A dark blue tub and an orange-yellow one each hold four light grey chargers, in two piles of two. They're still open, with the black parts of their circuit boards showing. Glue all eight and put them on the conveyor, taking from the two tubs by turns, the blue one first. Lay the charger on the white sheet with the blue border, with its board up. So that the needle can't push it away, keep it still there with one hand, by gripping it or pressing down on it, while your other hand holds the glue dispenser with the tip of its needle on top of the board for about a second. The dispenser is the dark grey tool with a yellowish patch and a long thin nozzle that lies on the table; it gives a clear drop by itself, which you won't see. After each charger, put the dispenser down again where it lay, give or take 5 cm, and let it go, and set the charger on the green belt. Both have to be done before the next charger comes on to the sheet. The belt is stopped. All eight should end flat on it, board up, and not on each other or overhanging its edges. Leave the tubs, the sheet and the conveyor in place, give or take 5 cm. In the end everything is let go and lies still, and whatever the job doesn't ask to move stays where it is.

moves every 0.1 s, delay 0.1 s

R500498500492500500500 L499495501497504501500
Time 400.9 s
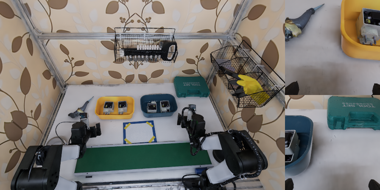C549 R570695390502539592600498498095 L423703369499552585599492507095

R501496499485500500500 L499490503493508502500
R492477506474499501500 L494472513489516504500
R484462512465499502500 L492456522487523505500
R465469512457499502493 L485465533483528506494
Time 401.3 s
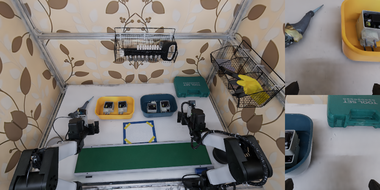C549 R569686396502550587600498499095 L418694376503556583600495500095

R450489503449498502493 L483485534478532506494
R440513500447497501491 L480517536474531505490
R441521501449498500495 L479535535472530503493
R456523504463500499495 L481532536477526502491
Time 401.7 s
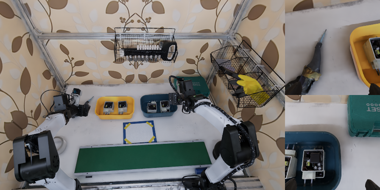C549 R547678408496577563600501506085 L406687395516569571597501476084

R470523506476500500500 L481521539483523501494
R490530495483501499500 L487511530490518500494
R499531492487502498500 L491507521493514499500
R501521491491501499500 L499509503493510498500
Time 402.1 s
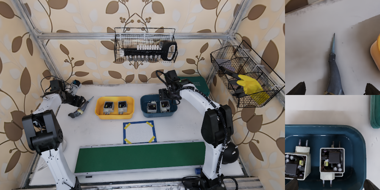C549 R540686410497588547600500506083 L397690411524576561592503461076

R501511494495501499500 L504509496494507497500
R500505496497501500500 L506509491495504497500
R500504496 L505507493496503496500
R500504496 L504506495497502496500
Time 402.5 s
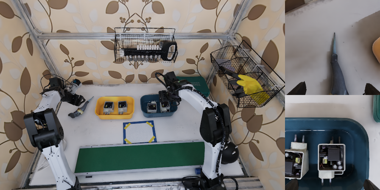C549 R540688410498589546600500505083 L397691411526577558590502457076

R500504496 L504506496497502496500
R500504497 L503505497498502497500
R500504498 L501503499
R499503499
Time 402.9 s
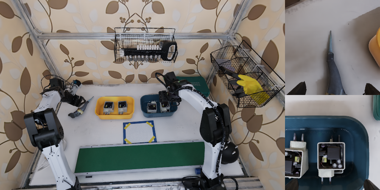C549 R541689409498590544600500505083 L398692409529578555589498455076

hold
L500498501
hold
R499498501
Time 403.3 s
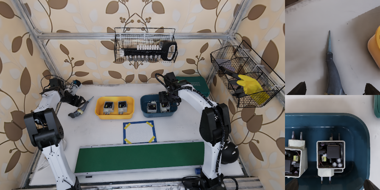C549 R541689409498590543600500505083 L398692410530578555589498455076

R499498501
R499498501
R499498501
R499498501
R499498501
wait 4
R497508508502499501500
R495516515505498501500
R495529518504498501500
R497541517
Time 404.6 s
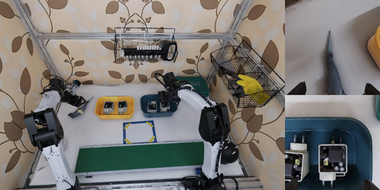C549 R539691412497589546600501505083 L398692410530578555589498455076

R500547513499499499500
R503548510
R504537508499499499500
R505527505499499499500
